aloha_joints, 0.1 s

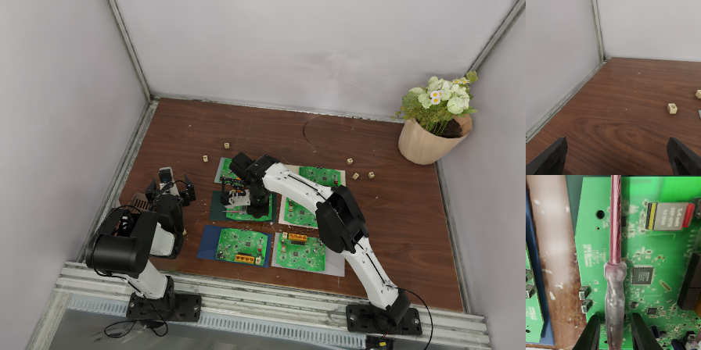R joints 49 139 120 -66 -2 -41, 304 64 21, -2 4 -100, 100 3 -2, 29. L joints -4 91 11 70 -20 1, 357 343 101, 94 29 -18, 28 -96 -7, 91. Camera -149 36 959, 54 2 -84, 5 -100 2
[-0.071, 1.595, 0.184, 1.226, -0.351, 0.015, 1.00, 0.857, 2.422, 2.091, -1.159, -0.029, -0.724, 0.31]

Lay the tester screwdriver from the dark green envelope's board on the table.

[-0.071, 1.595, 0.184, 1.226, -0.351, 0.015, 1.00, 0.859, 2.405, 2.074, -1.141, -0.038, -0.720, 0.30]
